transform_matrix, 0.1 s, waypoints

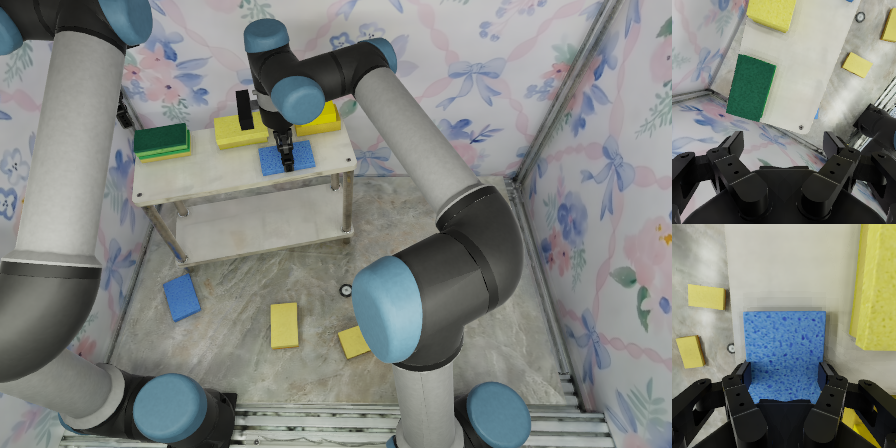R 506 116 362, 0 0 -100, 97 23 0, 64. L 462 405 527, 0 0 -100, -85 -52 0, 85. Camera -147 -28 1034, 57 3 -82, 3 -100 -2
right matrix: -0.234 0.972 0.002 0.506 0.972 0.234 -0.001 0.116 -0.002 0.002 -1.000 0.362; gripper: 0.064
left matrix: 0.520 -0.854 -0.002 0.462 -0.854 -0.520 -0.003 0.405 0.001 0.003 -1.000 0.527; gripper: 0.085

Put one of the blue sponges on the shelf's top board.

right matrix: -0.235 0.972 0.004 0.504 0.972 0.235 -0.001 0.116 -0.002 0.004 -1.000 0.362; gripper: 0.079
left matrix: 0.524 -0.852 -0.003 0.462 -0.852 -0.524 0.001 0.406 -0.003 0.002 -1.000 0.528
